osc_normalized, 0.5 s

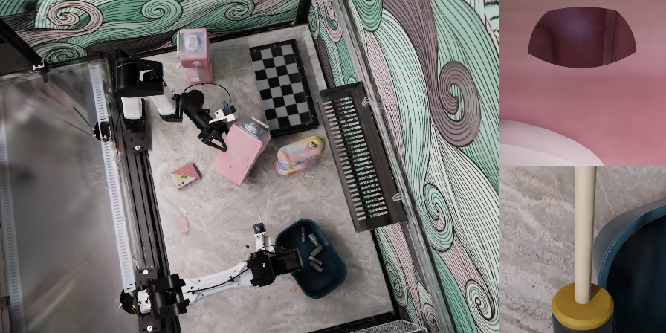R 416 -216 110, 18 20 -96, 97 14 21, 25. L 317 159 110, 59 -79 -14, -44 -46 77, 46. Camera 343 -236 1417, 3 23 -97, 99 -13 0

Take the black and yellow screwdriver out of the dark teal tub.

[-0.231, 0.249, -0.079, 0.056, 0.075, -0.135, 1.00, 0.001, 0.000, 0.000, 0.000, 0.000, 0.000, 0.97]
